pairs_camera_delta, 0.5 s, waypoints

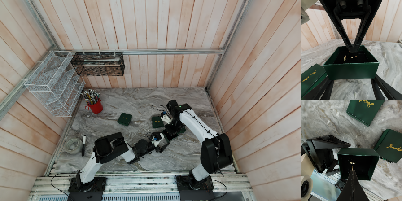R 123 204 846, -16 65 74, 82 -33 46, 1. L 93 245 885, 86 -34 38, 50 73 -47, 79. Camera 913, -1 -63 -78

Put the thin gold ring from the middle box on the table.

R: position x=+2 y=-24 z=-30 rotation rx=+0.5 ry=+0.4 rz=+0.8 grip=-1 | L: position x=+0 y=+0 z=+0 rotation rx=+0.0 ry=+0.0 rz=+0.0 grip=-3
